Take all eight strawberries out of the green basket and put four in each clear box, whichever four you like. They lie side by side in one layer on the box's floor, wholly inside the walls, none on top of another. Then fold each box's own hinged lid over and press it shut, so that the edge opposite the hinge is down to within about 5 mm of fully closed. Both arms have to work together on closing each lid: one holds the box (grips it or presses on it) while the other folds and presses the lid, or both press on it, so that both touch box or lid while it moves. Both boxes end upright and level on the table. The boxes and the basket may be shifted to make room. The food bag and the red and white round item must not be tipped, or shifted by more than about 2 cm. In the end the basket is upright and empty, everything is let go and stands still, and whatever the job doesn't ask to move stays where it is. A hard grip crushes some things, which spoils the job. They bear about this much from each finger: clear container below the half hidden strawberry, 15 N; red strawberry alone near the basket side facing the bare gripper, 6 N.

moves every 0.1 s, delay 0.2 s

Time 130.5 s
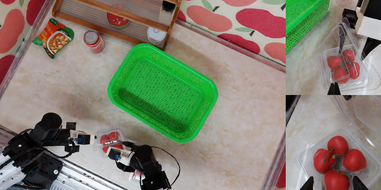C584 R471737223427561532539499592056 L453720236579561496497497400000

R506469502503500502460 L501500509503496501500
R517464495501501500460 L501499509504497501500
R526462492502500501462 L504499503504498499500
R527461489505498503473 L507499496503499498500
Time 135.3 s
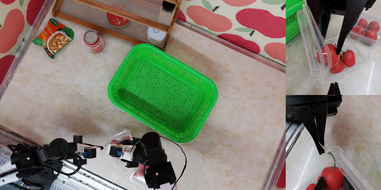C584 R471723227419555520524499597028 L458725227583556503504500400000

R502501506 L498500521499496499500
R503501510 L504500519499498499500
R504501514 L513496516
R505505514 L520489517503501495500
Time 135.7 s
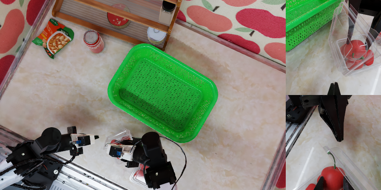C584 R471723228419555520523498597028 L454725236582556512515499401000

R507506513 L520481513505502493500
R507506512 L517478511506502492500
R510507500496501492490 L512477508506502492500
R513509488493502485490 L510480507505502494500
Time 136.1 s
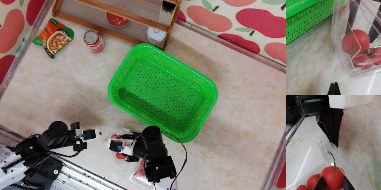C584 R472722233420556522524497597028 L456729239580559511516496401000

R517512479491503479490 L509482505504502495500
R520511475492504475490 L509483505504502495500
R520509473492503473490 L507487503503502496500
R521510473492504472490 L504492502502502497500
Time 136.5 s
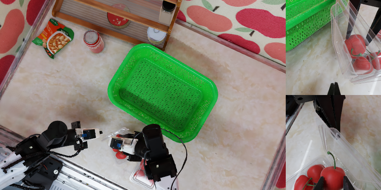C584 R476725232428566520526499597027 L457727240582557512516498401000

R523512474491504471490 L502497500
R525513474491505470490
R521517478493505476490
R518520483495504482490
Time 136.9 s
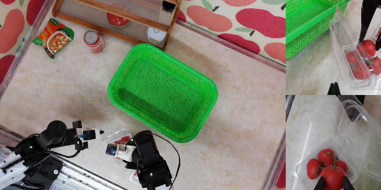C584 R479726225447583516527499596027 L459724240584553511513500401000

R514522489496504489490 L499501501
R510525492497504493490
R507527492497503495490
R504527494497503497490
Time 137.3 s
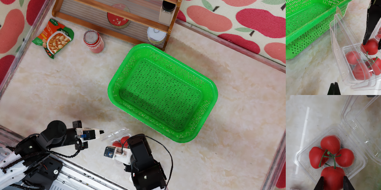C584 R483729222461591514528497596027 L459724240584553511513500401000

R503522495497502497490
R502516496497502498490
R502512495498502498514
R503511494498502498511
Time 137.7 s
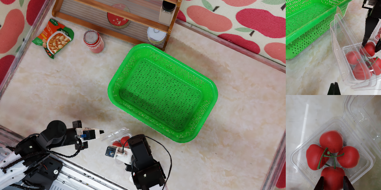C584 R484734221463592514528497596027 L459724240584553511513500401000

R503511494497502498509
R503511493497502498500
R503509494497502498500
R502507495498501499500
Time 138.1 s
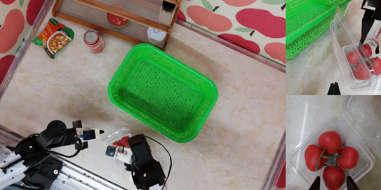C584 R484735221463592514529497596038 L459724240584553511513500401000

R504492497
R506478498
R512466496
R517456496
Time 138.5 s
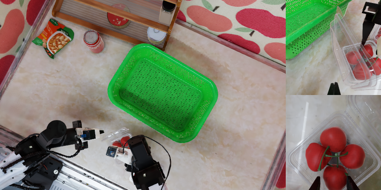C584 R484737220465593513530498595037 L459724240584553511513500401000

R514461499
R514467497503499505500
R513473492502497508500
R511475490504495515500
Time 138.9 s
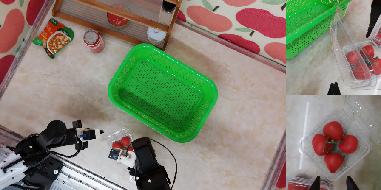C584 R488728219465593513531498595037 L459724240584553511513500401000

R506477487506493521500
R500480486507492525463
R495479489508491527463
R493477494510491527484
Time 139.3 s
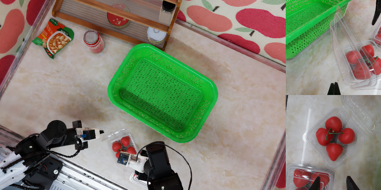C584 R493724216456588515532500595027 L459724240584553511513500401000

R492475496511491526500
R492476496511491523500
R492476495510492522500
R494477495510493522500
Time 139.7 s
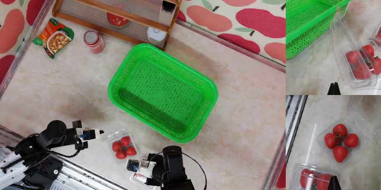C584 R494722213437576516528503596000 L459724240584553511513500401000

R495477494510493522500
R495479496509494517500
R495481498508495512500
R495483499507496508500
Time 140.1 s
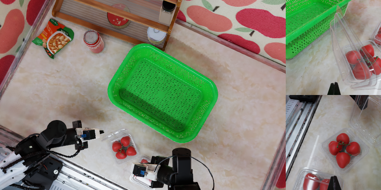C584 R494720211425564517524503597000 L459724240584553511513500401000

R497485500506497506500
R498487499505498505500
R499488499505498505500
R499490499504498504500
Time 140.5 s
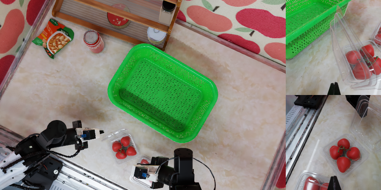C584 R493718211421560517522502598000 L459724240584553511513500401000

R499494499502499502500
R499498499
hold
hold
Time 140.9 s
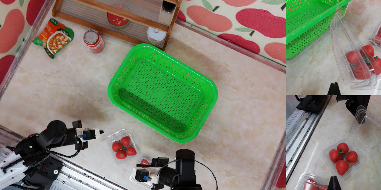C584 R492715211419556518520498598000 L459724240584553511513500401000

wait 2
L505498497499499504500
L510495493499499507500
L513493490498499509500
L512496488498498510500
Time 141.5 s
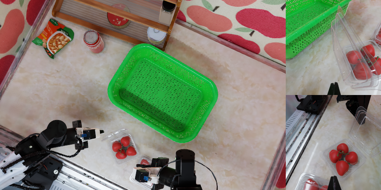C584 R492715211419556518520498598000 L460723240583555511513500401000

L507501487497497509500
L504503486497496507500
L503504485498496504500
L504503485498496502500
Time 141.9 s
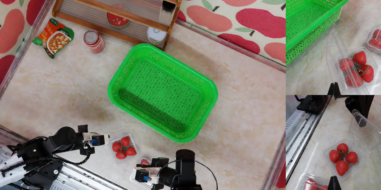C584 R492715211419556518520498598000 L465720236580560509511501401000

L506501485499496500500
L507502485500496498500
R495502510 L508503486500496497500
R490504518 L508505486500496496500
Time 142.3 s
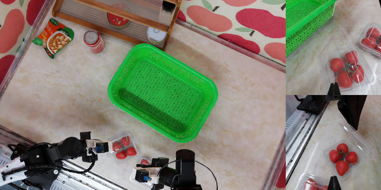C584 R492715211419556518520498598000 L467720230578562508511500401000

R485506527 L506511487500496496500
R483506532 L505515488500496497500
R488503528 L503511494500496497500
R490503525 L504508496500496496500
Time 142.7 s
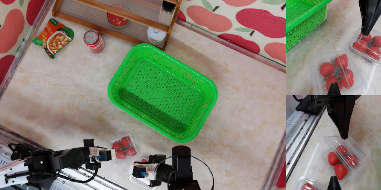C584 R489717214419556516520500598000 L470722223579560508510499401000

R491505523 L504506496501496496500
R490506522 L503508493501497496500
R492506519 L501507495500497497500
R495506513 L499505499500497498500
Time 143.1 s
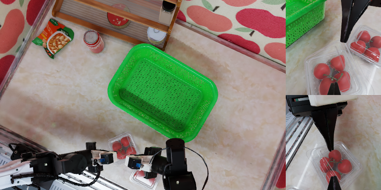C584 R486718220419556517520500598000 L472724221580559509511500401000

R498507509 L499503502500497498500
R499509506 L498503501
R499512504 L498504500
R500516501 L497505500
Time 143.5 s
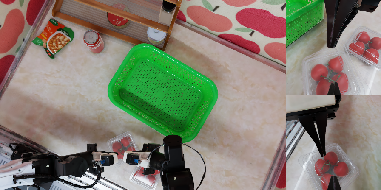C584 R485719223419556518521499598000 L472724220581557510513499401000

R500517499 L497505500
R500514499 L498503500
R500510501
R500508502
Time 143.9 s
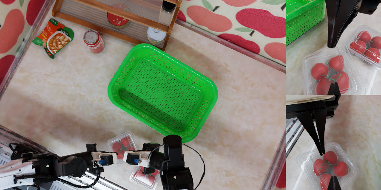C584 R485721223419555518521498598000 L472725220581557511514499401000

R500508502
R500509501
R500508501
R500505500
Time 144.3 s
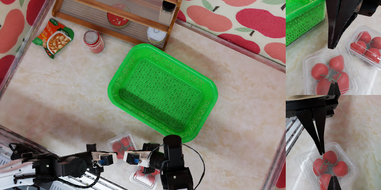C584 R485722223419555518521498598000 L472725220582557511514499401000

hold
hold
hold
hold
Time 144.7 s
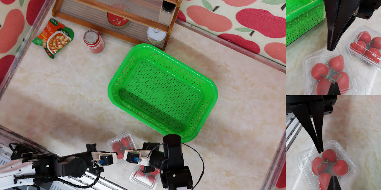C584 R485723223419556518521498598000 L472725220582557511514499401000

R500506497 L501506497
R502512494 L502510495
R503517492 L503513494
R503517493 L504511495
R503514496 L505508497
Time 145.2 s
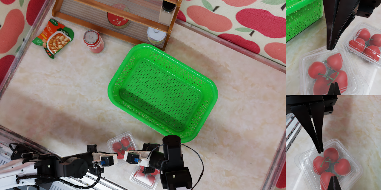C584 R485726221419557518521499598000 L472728219581558510513500401000

R504511499503500501500 L504509497
R504509500502500500500 L501508498500499500500
R505509500501500499500 L499507499500499501500
R504505501 L497507500
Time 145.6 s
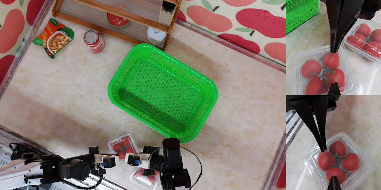C584 R486732218420557516521502598000 L473732217581558510513500401000

R504502501 L496507501
R504502501 L496507501
R504502501 L496507501
R500493504505499502500 L502497501500499499500
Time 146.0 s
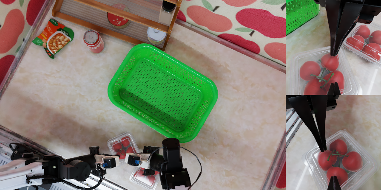C584 R486733218420557516521502598000 L473732217581557511513500401000

R497484508508497505500 L507488501500499494500
R498471507507498505500 L506475501500499495500
R499460505506498505500 L504463501500499495500
R508451504506498505540 L495457500500499496540
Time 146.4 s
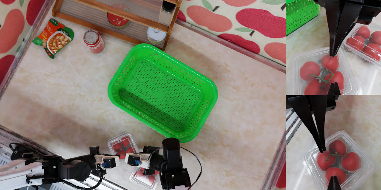C584 R486732219419557517521500598000 L473731217582556511513500401000

R516448502505498504540 L487457498500500497540
R524455497503498504540 L475471497500500502540
R526463490500497503540 L469480497500500505540
R522469486500497503540 L471486497500499506540
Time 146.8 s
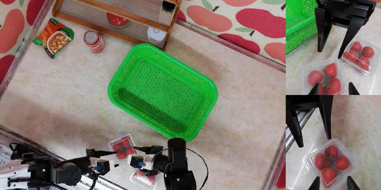C584 R489722221419555520521495598042 L472718217587549511513499401043

R518470486500496503529 L474487498500499506529
R509475488501496504513 L483493499500499506512
R503479492501496504505 L490495501500499504505
R499483494502497504500 L495498502500499503500
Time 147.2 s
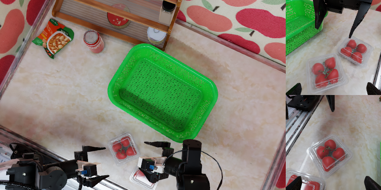C584 R497716220419555520522496598091 L464712215586549511513499401091

R499484497502498504500 L498495501
R499483500503499504500 L500491501
R499483501504499504500 L501490501
R499485502504499503500 L502490501
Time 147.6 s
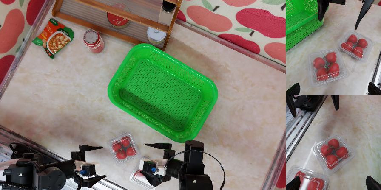C584 R498715218419555517519498598093 L462713215584553511513499401093

R499490501503499502500 L502491501
R499495500 L501495501
hold
hold
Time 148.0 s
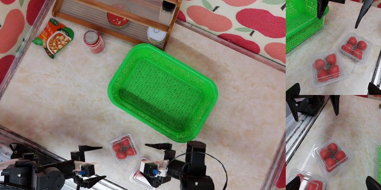C584 R497711218417552519518494598093 L462711215585552511514499401093

hold
hold
hold
hold
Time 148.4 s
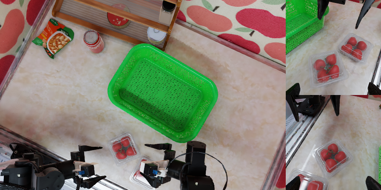C584 R497711218417552518518495598093 L462711215585552511514499401093

hold
hold
hold
hold
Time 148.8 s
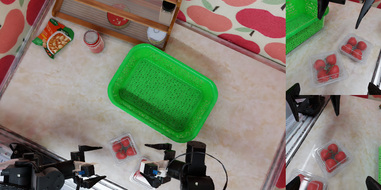C584 R497711218417552518518495598093 L462711215585552511514499401093

hold
hold
hold
hold
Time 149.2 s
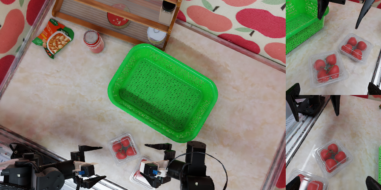C584 R497711218417552518518495598093 L462711215585552511514499401093

done
